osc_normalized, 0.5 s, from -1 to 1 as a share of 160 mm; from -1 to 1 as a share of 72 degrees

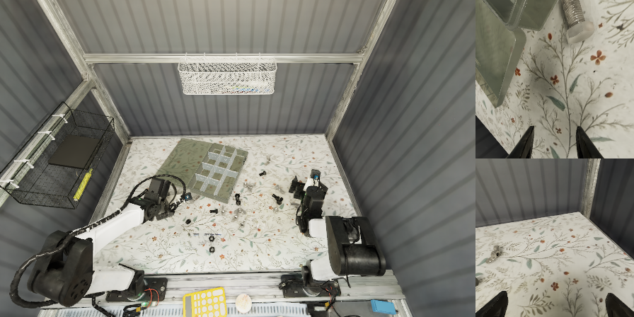R 371 -353 110, 94 -24 -26, -25 -97 -4, 94. L 304 242 57, 52 5 -85, -81 -29 -51, 42. Camera -124 -50 874, 63 -1 -77, -2 -100 -1

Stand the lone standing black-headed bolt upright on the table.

[0.000, 0.000, 0.000, 0.000, 0.000, 0.000, -1.00, -0.246, -0.290, 0.061, 0.253, 0.224, -0.516, 0.13]
